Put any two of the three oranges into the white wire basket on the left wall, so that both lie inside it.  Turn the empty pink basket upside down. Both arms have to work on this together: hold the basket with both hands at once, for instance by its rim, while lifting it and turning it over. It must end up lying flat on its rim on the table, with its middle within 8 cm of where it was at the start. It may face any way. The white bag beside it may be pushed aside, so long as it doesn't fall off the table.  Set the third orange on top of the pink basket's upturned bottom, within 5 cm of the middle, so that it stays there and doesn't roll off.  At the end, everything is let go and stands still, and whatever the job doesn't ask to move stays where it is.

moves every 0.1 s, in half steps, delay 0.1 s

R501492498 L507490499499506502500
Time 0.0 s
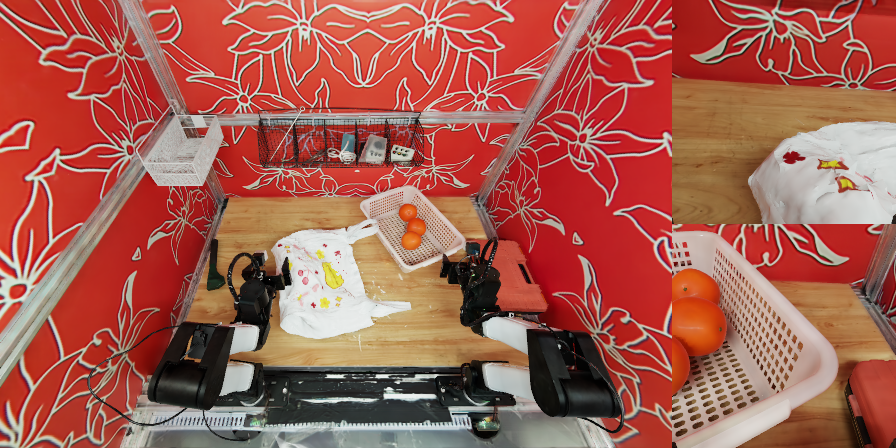C550 R602689373512529595599490490093 L447686368499514599600494502093

R502486496 L514482497497510501500
R500464494 L525464497498518504500
R499440493 L533450498498526506500
R488434504494500510500 L546438499494536509500
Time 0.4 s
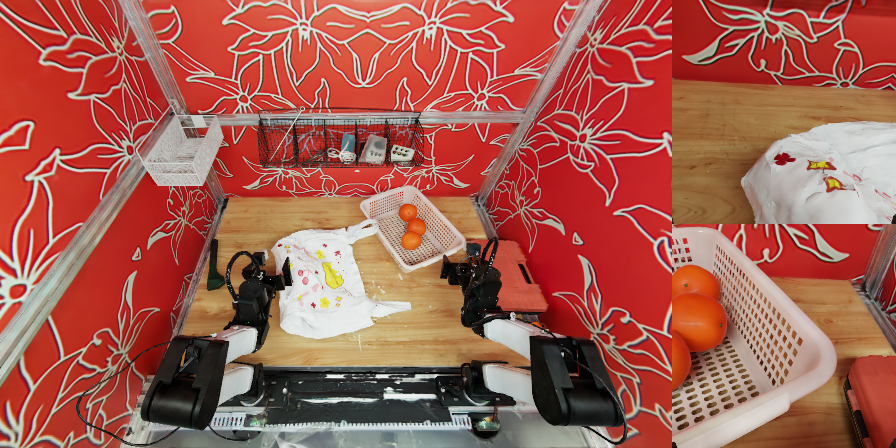C550 R602686371512530595599490490093 L450681367505513599600495496093

R474438515482500518500 L556436495489544511500
R455476531461502532500 L574428489487556512500
R439514538443504544500 L587424483483566515500
R433546542430512549500 L601410479481578514500
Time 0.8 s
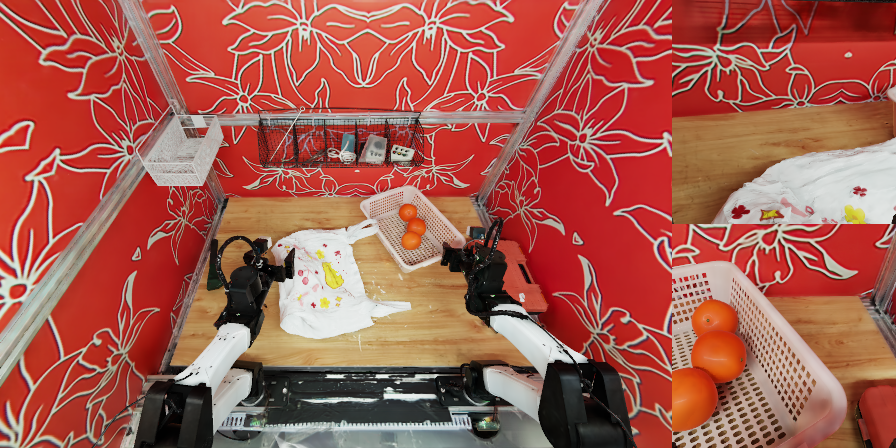C550 R595675378506539592600501493093 L458665368526513596596499473093

R432562539424518549500 L611398471484588513500
R434560534424524545500 L616390465487592510500
R439552529428528540500 L617396461486594507500
R443544522431530532500 L607412459487586506500
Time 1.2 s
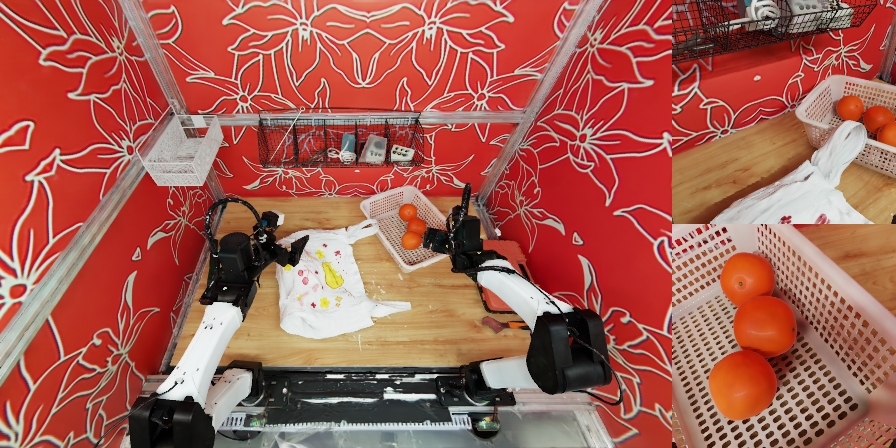C550 R584681388499569573597519483093 L474643368561517577578502437093

R444542516433532527500 L598420455490580503500
R449538508440530521500 L579442454492566499500
R456536502444528516500 L564454459494554498500
R470532490454522512500 L540476466496536498500
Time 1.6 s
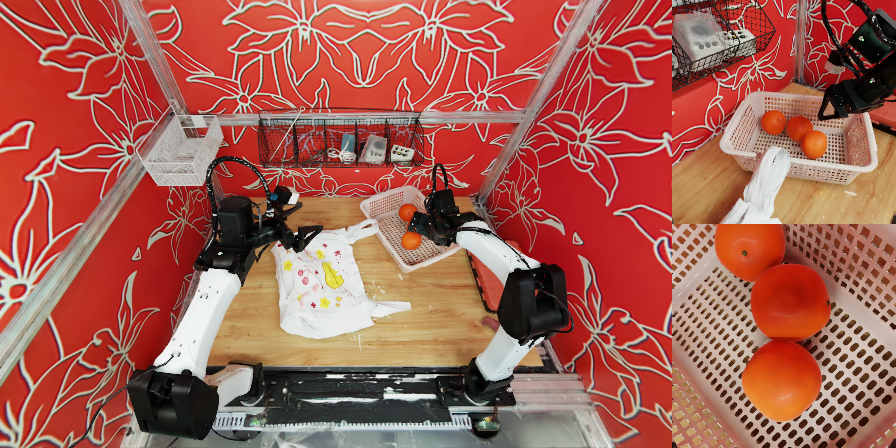C550 R575685395499586552591523465093 L486630366583519553554500416093

R477524487463518507500 L524486473498522499500
R487518478473512504500 L513494479498514499500
R491510479482508501500 L510492485501510498500
R494506483488504502500 L509490489503508499500
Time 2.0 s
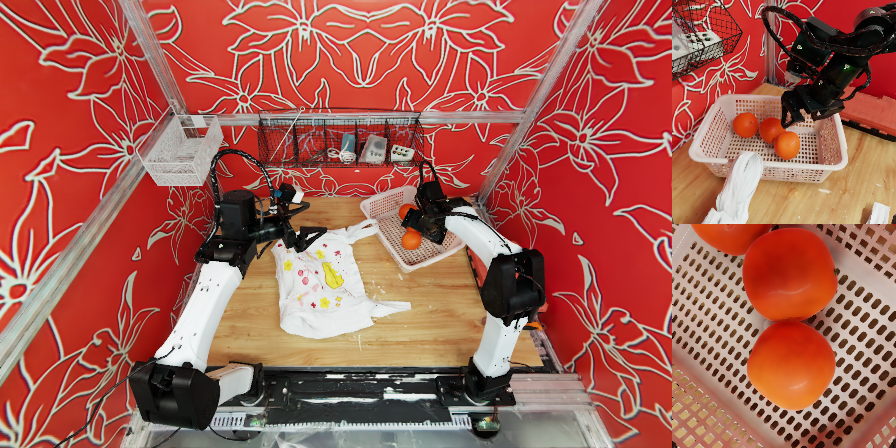C550 R572688395500592540587520456093 L488630364586520547548498412093

R496504490493502501500 L508488490503506499500
R494500493 L506488491503506499500
R493500495 L504490495
R494498498 L501496498
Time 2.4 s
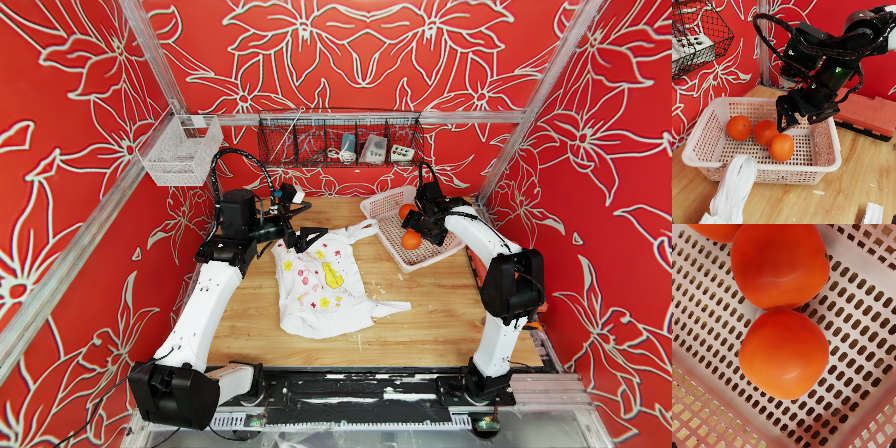C550 R572688394500593538587519454093 L489628363588519545546499411093

R496500500
hold
hold
hold
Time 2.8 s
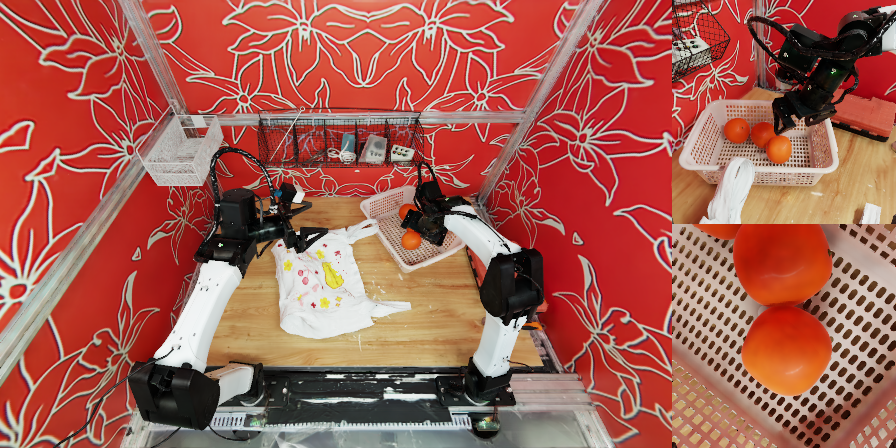C550 R572688394499593537587519454093 L489628363588518544545499411093

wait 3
R500512506
R499524513
R500552526501502498500
R502574538
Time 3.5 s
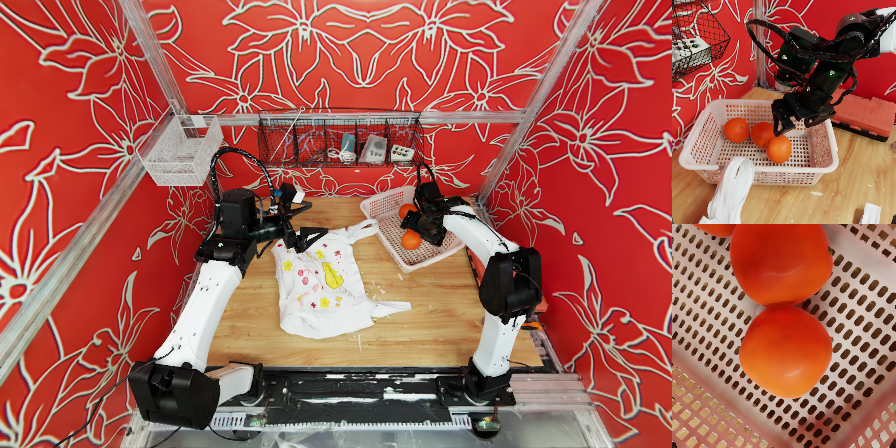C550 R571690395500593537587519454093 L489629363588519544545499411093

R504592543
R506600543
R508588540
R507572537
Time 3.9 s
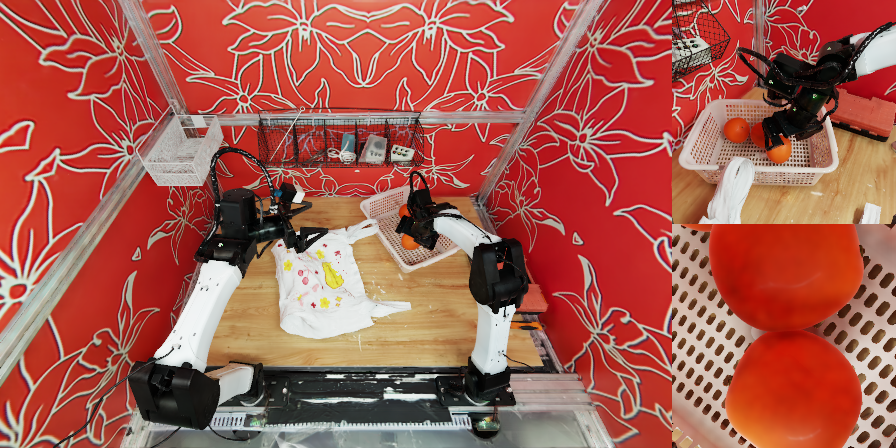C550 R570705400500594535587517454093 L489629363588519544545499411093

R510548530
R512534524
R512522513
R512514507
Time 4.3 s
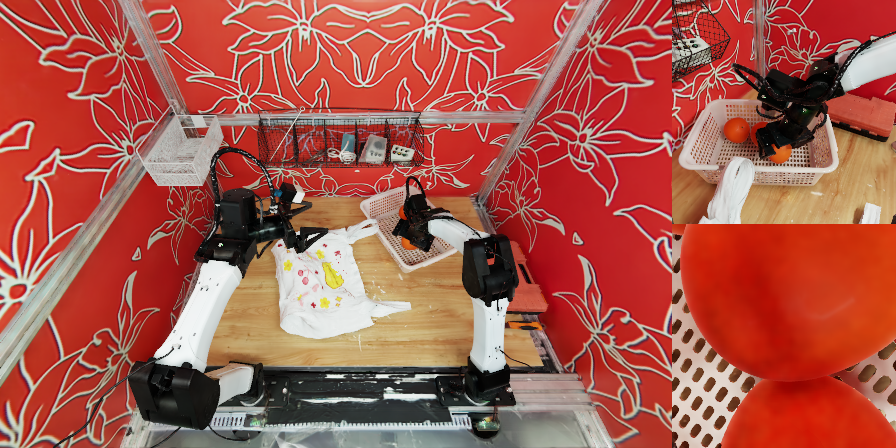C550 R570711404500593537587519454093 L489629363588519544545499411093

R512512503501500498463
R513512501499500497463
R513512499499500497480
R513512499499500497489
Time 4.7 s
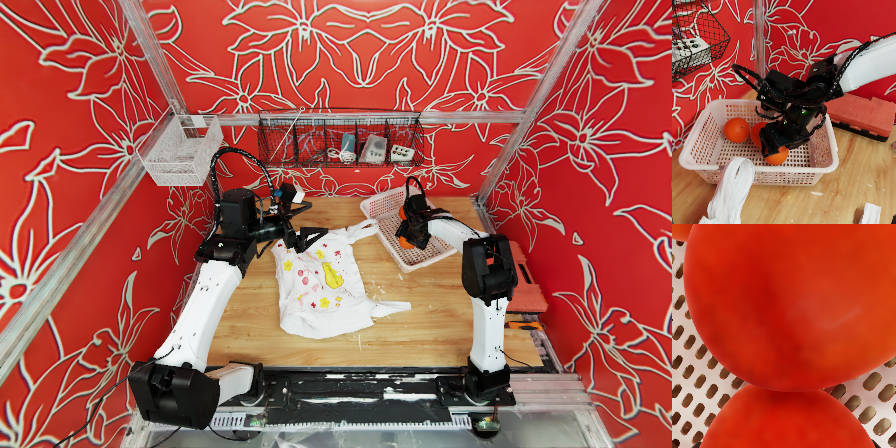C550 R570711404500593537587519454067 L489629363588519544545499411093

R513510499499500497489
R510510497498500499489
R508510497
R505510493
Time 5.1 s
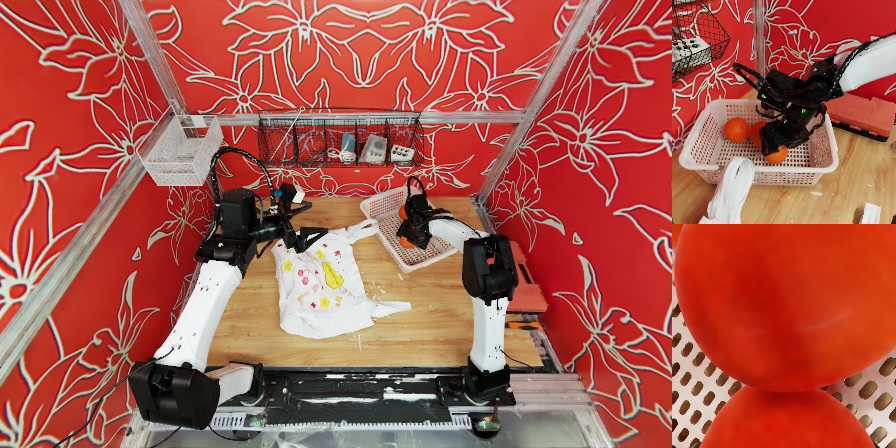C550 R571711405500592538587519454067 L489629363588519544545499411093

R503508493
R503508493
R502488490
R503468488
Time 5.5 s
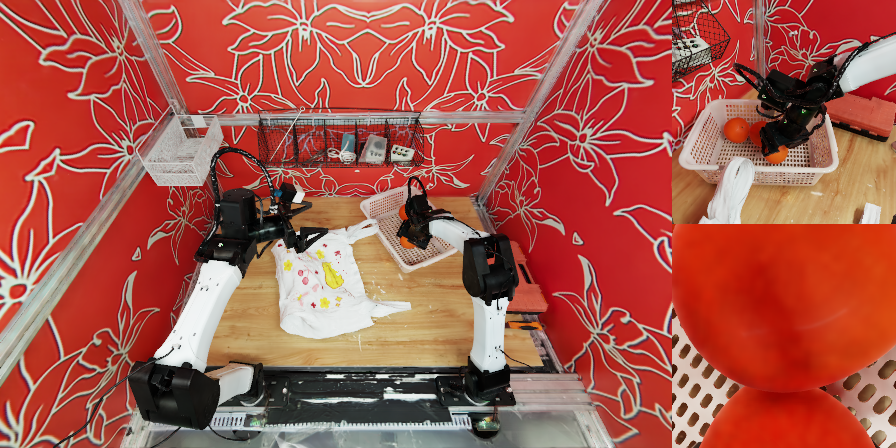C550 R571712405500592538587519454067 L489629363588519544545499411093

R502426484
R501384481
R496332477
R489284478511500505490
R458270466525502523490
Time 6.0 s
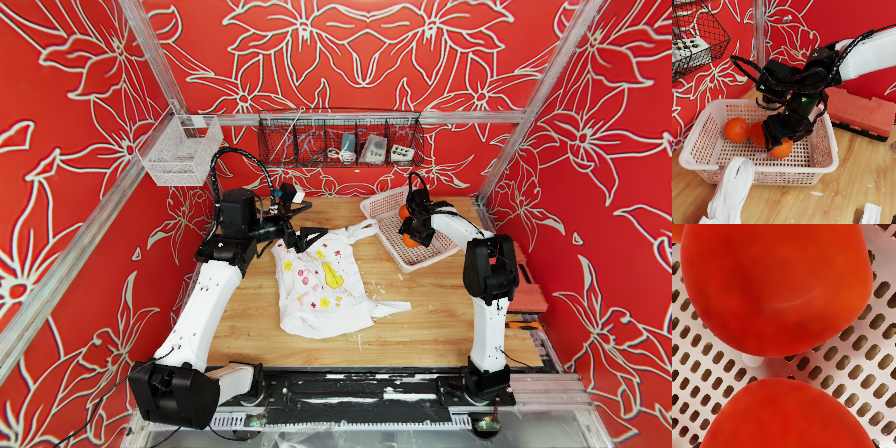C550 R572699403501595533587515453067 L489629363588519544545499411093

R429282445533502541490
R391320428536500564490
R358352425541494581490
R337368429540488594490
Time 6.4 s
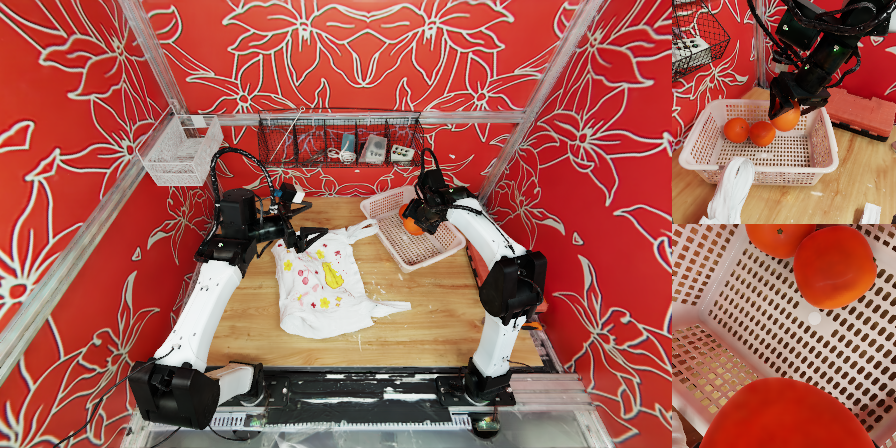C550 R562675393482587546581540456067 L489629363588519544545499411093

R324356444544484604490
R319332452544476610490
R319316451542468614490
R334314452537462606490
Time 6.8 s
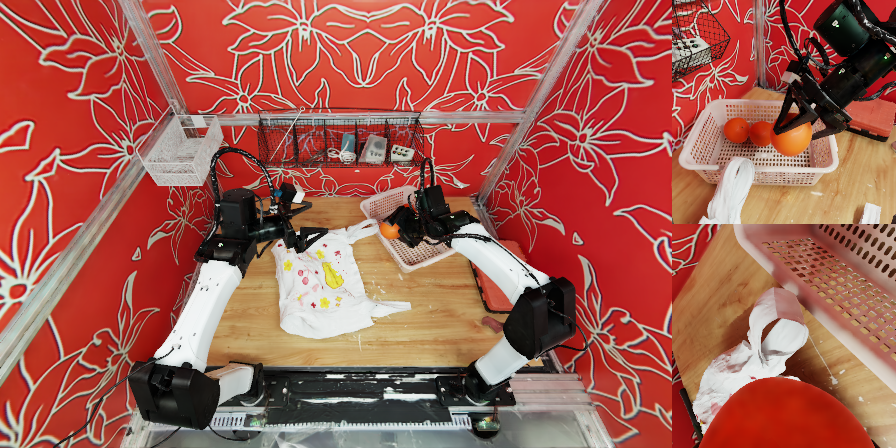C550 R538666383444565552557575467067 L489629363588519544545499411093

R349320447534460598490
R379336453529462578490
R405350453526466564490
R441372465524476547490
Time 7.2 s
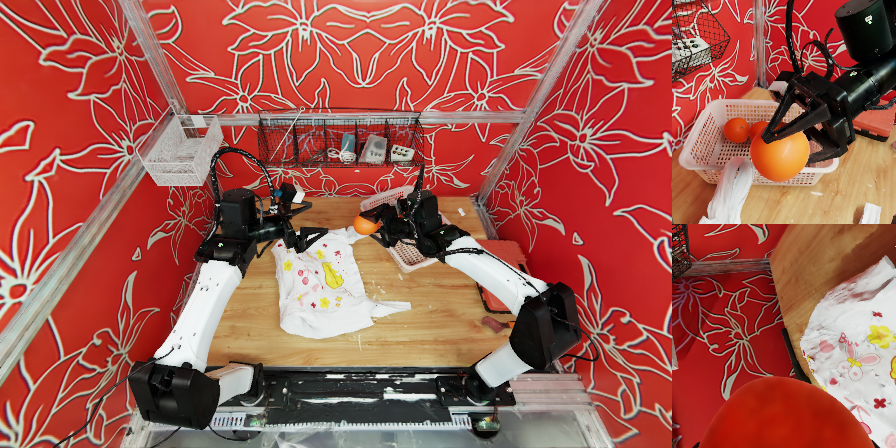C550 R519654378419537545530593479067 L489629363588519544545499411093

R463400474521484532490
R479422478517490522490
R484434481515492517490
R487438480514492514490
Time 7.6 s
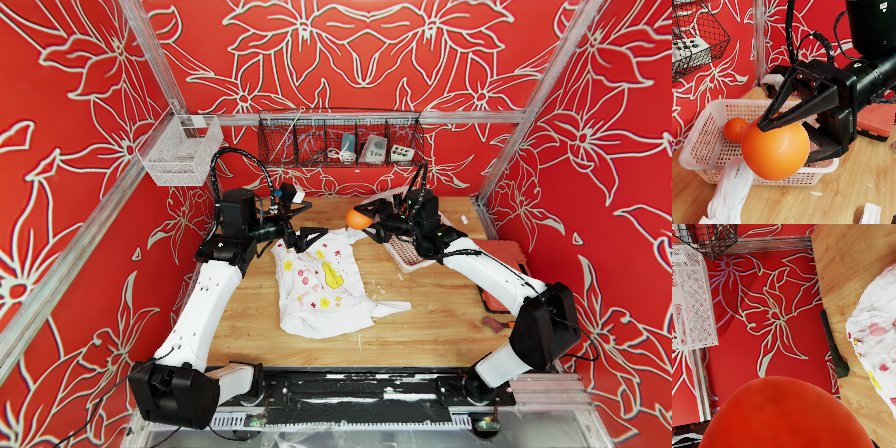C550 R516649378415528544523596483067 L489629363588519544545499411093

R487440480514492514490
R490446481513494512490
R495452485511496509490
R499464491509498506490
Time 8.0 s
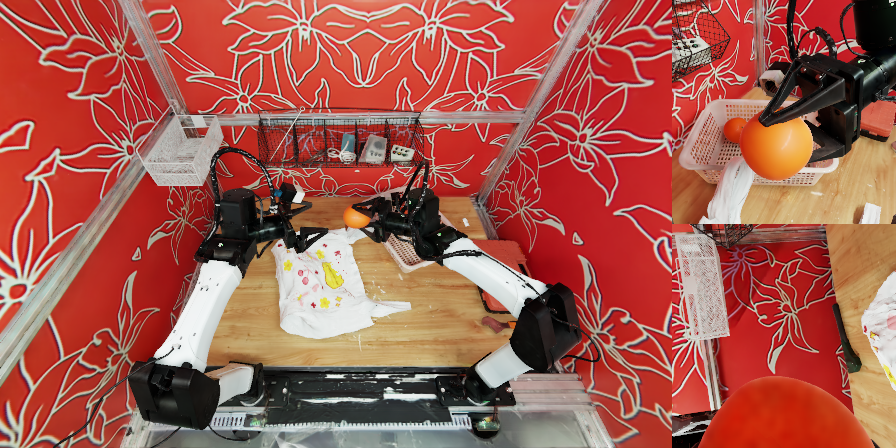C550 R514644376412522542519597487067 L489629363588519544545499411093

R501480498
R499494502
hold
hold
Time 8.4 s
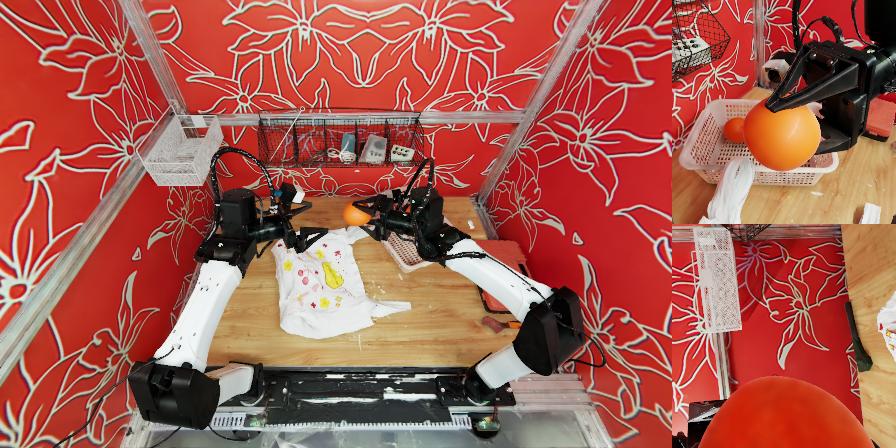C550 R514642375411520542517598489067 L489629363588519544545499411093

hold
hold
hold
R501504503
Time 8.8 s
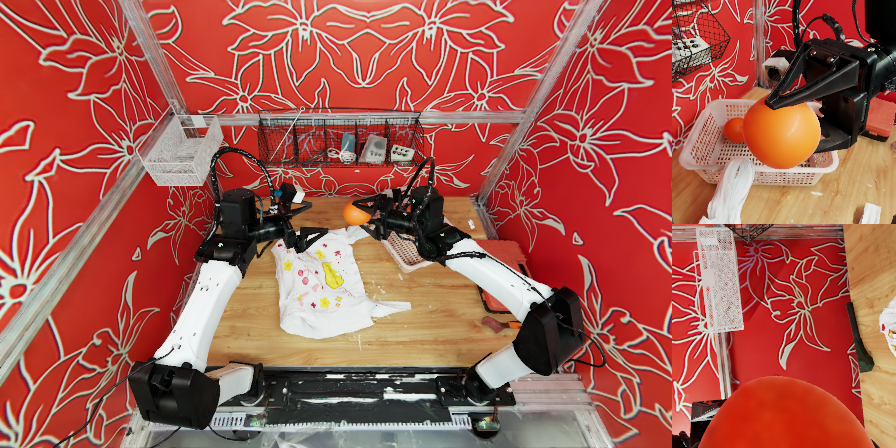C550 R514640375411520542517598490067 L489629363588519544545499411093

R501508503
R501508503
R501508503
R501508503
R501506503
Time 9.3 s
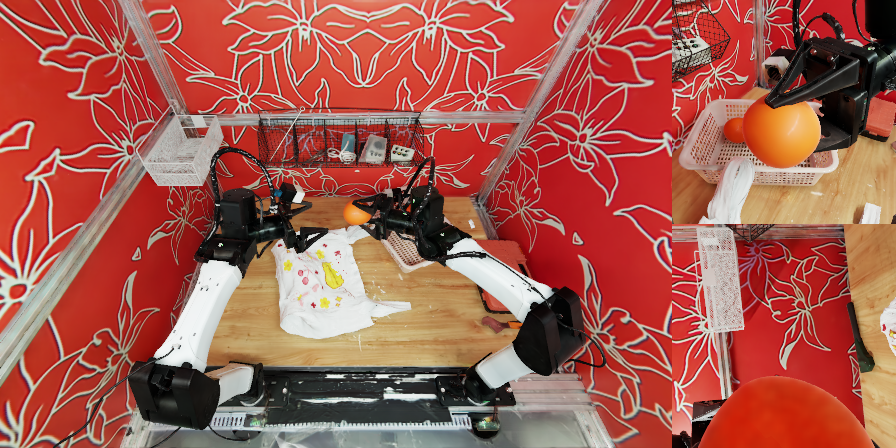C550 R514641375411520542517598490067 L489629363588519544545499411093

R501506503
R499504502
R501504503
R501504503
R501504503 L515504506
L529506514
L561512531
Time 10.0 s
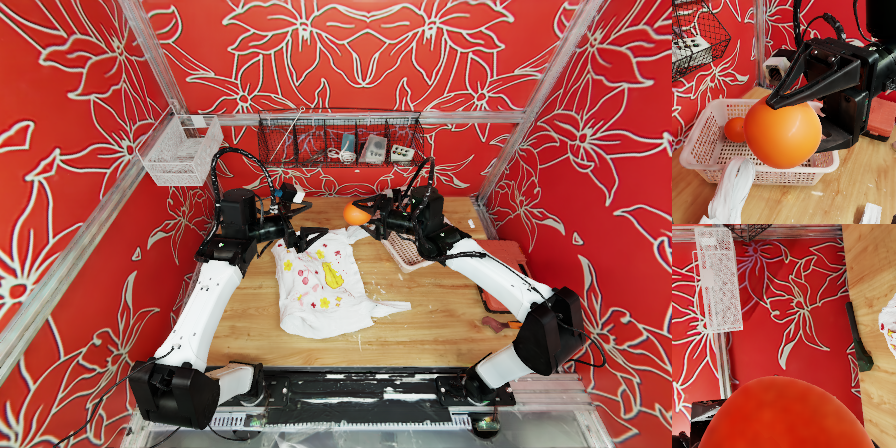C550 R514641375411520542517598489067 L491629363588519544545498411093

L583514546502498501500
L596512556504496500500
L597502563509492499500
L580488558512490496500
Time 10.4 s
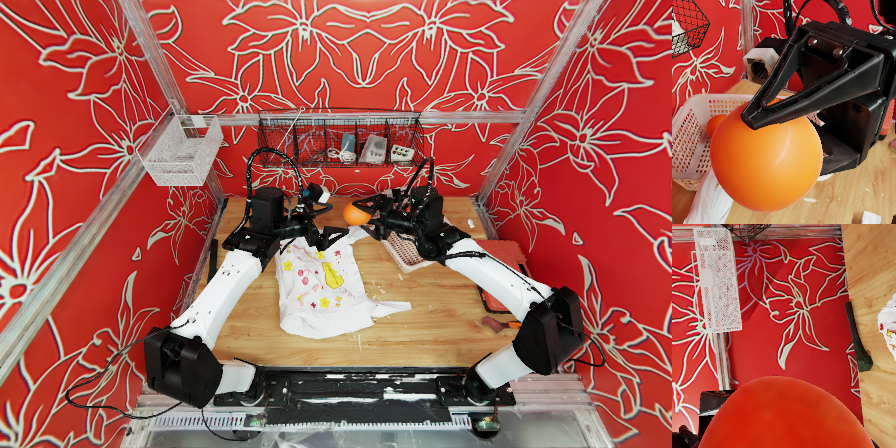C550 R514641375411520542517598489067 L506637369589523540542496409093

L565482552513490494500
L542476541511490494500
L531476530509492493500
L518474518509496495500
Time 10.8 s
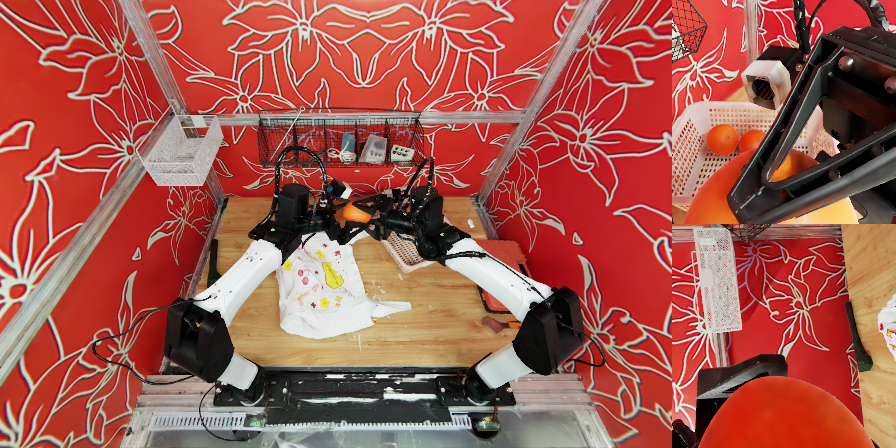C550 R514641375411520542517598489067 L515638375587523543545498411093

L509474510509498495500
L503476508508498497460
L504478506506498496460
L505480504506498496474
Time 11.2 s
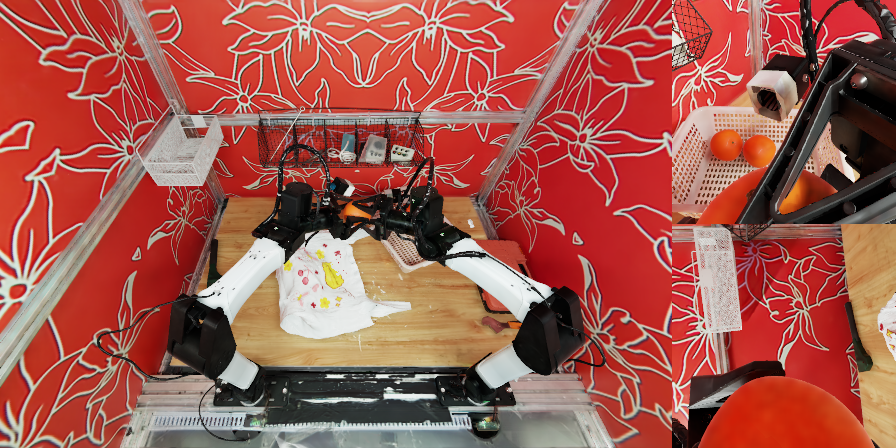C550 R514641375411520542518598489067 L516637376587522544546498411068

L505480504506500496480
L506480502506500496480
L504480502506500496480
L502480501506500496490
